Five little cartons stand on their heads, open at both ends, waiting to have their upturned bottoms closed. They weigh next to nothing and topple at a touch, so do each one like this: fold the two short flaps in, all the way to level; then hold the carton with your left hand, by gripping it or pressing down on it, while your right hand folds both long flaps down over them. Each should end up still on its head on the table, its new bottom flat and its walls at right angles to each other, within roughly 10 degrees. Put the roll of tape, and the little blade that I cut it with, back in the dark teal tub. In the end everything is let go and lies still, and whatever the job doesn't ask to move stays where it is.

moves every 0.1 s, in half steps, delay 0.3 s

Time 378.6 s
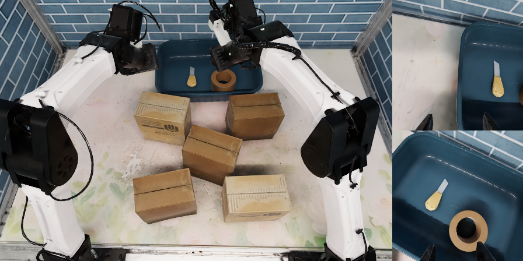C561 R510640387471577556589499546040 L456643389510578561598482506049

R500480500
R500486500
R500492500
hold
hold
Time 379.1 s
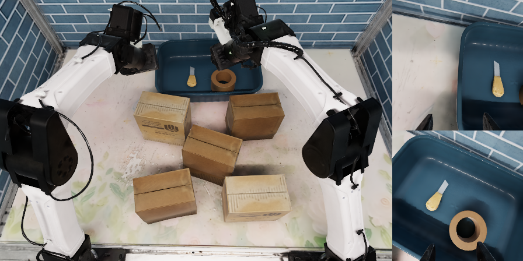C561 R511638387471577557589499546040 L456643389510578561598482506049

R499504502
hold
hold
hold
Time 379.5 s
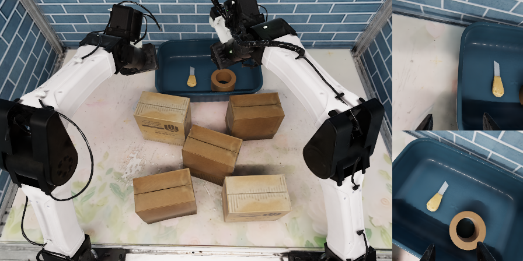C561 R511637387470576558589499546040 L456643389510578561598482506049

hold
hold
hold
hold
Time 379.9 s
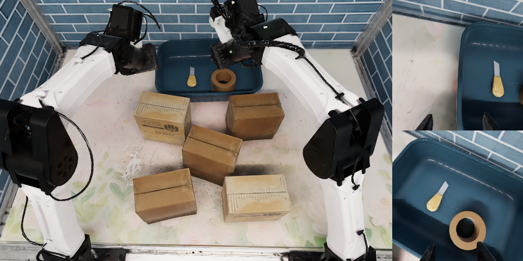C561 R511637387470576558589499546040 L456643389510578561598482506049

hold
hold
hold
hold
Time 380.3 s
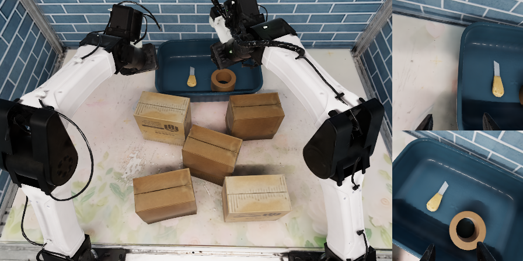C561 R511637387470576558589499546040 L456643389510578561598482506049

hold
hold
hold
hold
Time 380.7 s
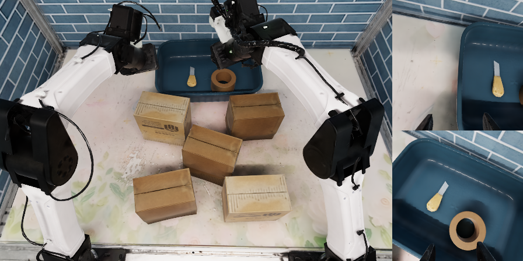C561 R511637387470576558589499546040 L456643389510578561598482506049

done
